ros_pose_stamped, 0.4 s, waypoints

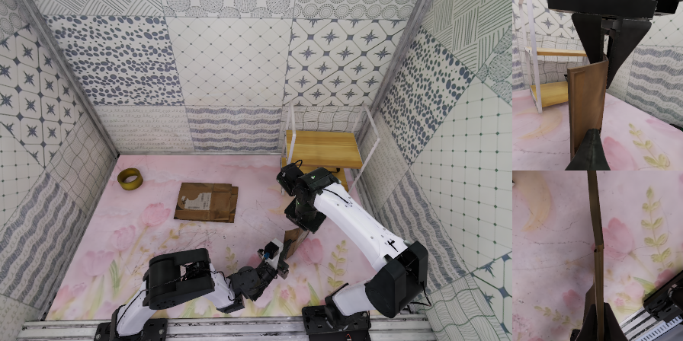R 226 -219 195, 11 -13 -99, -71 -70 1, 3. L 189 -173 151, 70 -71 13, -72 -69 8, 0. Camera -133 -28 888, 64 -7 -76, -7 -100 2
right_pose: {position: {x: 0.2261, y: -0.2190, z: 0.1954}, orientation: {x: 0.920, y: -0.383, z: 0.078, w: 0.038}}
right_gripper: {position: 0.0034}
left_pose: {position: {x: 0.1890, y: -0.1728, z: 0.1507}, orientation: {x: 0.619, y: -0.231, z: 0.680, w: 0.317}}
left_gripper: {position: 0.0000}

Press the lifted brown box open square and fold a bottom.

right_pose: {position: {x: 0.2262, y: -0.2191, z: 0.1954}, orientation: {x: 0.921, y: -0.382, z: 0.075, w: 0.029}}
right_gripper: {position: 0.0005}
left_pose: {position: {x: 0.1882, y: -0.1737, z: 0.1491}, orientation: {x: 0.620, y: -0.235, z: 0.678, w: 0.317}}
